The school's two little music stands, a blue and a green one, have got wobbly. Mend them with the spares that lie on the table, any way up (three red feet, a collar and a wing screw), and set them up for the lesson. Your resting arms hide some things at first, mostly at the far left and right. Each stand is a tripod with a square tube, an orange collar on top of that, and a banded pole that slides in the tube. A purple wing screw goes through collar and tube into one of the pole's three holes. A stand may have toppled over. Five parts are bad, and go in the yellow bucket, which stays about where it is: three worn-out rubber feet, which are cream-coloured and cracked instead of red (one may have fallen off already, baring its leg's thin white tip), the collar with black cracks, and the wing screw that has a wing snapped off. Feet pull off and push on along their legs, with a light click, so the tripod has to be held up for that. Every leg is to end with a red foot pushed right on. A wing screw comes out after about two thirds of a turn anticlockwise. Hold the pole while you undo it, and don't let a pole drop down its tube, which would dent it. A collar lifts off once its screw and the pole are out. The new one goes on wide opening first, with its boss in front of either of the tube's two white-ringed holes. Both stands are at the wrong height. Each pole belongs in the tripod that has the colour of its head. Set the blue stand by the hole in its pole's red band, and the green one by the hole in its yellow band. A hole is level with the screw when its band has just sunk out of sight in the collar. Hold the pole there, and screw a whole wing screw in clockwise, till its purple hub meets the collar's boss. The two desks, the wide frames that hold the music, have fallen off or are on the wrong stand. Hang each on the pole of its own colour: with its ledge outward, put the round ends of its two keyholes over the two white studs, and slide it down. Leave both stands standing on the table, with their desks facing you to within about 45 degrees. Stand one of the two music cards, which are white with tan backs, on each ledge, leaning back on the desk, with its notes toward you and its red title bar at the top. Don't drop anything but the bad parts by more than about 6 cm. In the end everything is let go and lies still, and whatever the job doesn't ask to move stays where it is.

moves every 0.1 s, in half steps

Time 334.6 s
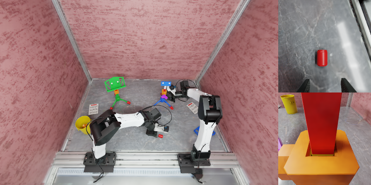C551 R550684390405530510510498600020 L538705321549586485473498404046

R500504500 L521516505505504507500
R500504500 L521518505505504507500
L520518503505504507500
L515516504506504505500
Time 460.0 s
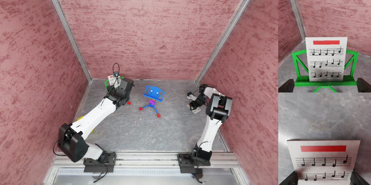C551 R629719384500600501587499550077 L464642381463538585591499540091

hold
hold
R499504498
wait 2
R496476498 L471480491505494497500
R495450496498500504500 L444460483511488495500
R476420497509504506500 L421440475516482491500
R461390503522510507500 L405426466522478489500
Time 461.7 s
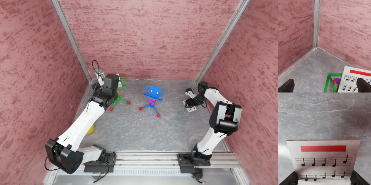C551 R608696376492597522594500535077 L445628377452529583583486553091

R451390510546524502500 L491488491
R451388510547524504500 L494488492
R451388510548526503500 L495492493
R454394508546524502500 L498498497
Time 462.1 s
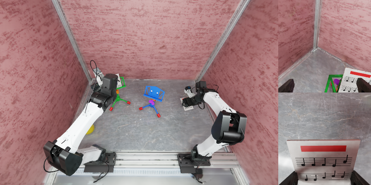C551 R598687374491593535596499526077 L444626376452528583583485553091

R456390507547526501500
R459386507550530501500
R465392505549530500500
R463386504550532501500
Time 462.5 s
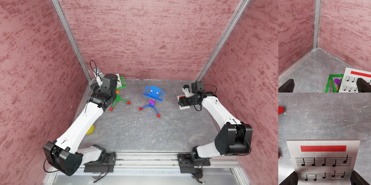C551 R588678372493588547598499518077 L444627376452529583583485553091

R465382505553534502500
R469388505551532503500
R469384505552534505500
R471380504555536505500
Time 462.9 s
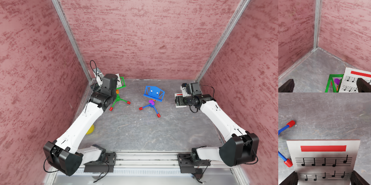C551 R579670370497581559600498509077 L444627376452529583583485553091

R472382502553536506500
R471378501555536508500
R473374500557538508500
R476372500557536511500
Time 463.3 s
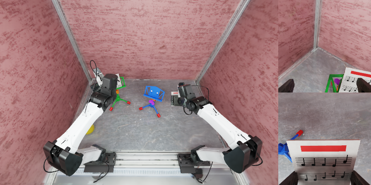C551 R569663368502573568600496500077 L444627376452529583583485553091

R474360498561538513500
R476348500563538517500
R476346500564538518500
R476350497563538519500
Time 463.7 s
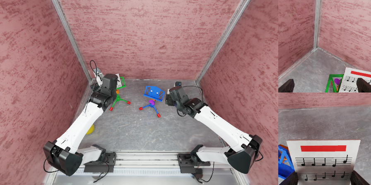C551 R559653366508561579600498492077 L444627376452529583583485553091

R474358494560538519500
R477370495554536518500
R468394503548538513500
R464416508542540507500
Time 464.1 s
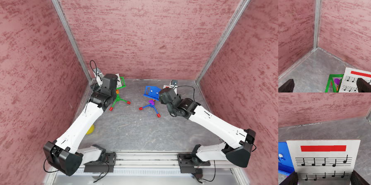C551 R549644366514548586599501483077 L444627376452529583583485553091

R461430510536538502500
R464450515530534501500
R475458520526532502500
R481462521523530501500
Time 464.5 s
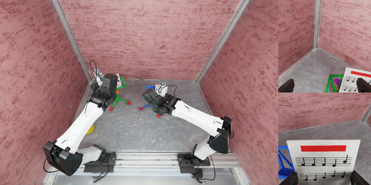C551 R537648370526544586596496473077 L444627376452529583583485553091

R484460519521526502500
R488456514521522505500
R495450511522518507500
R499444508522516507500
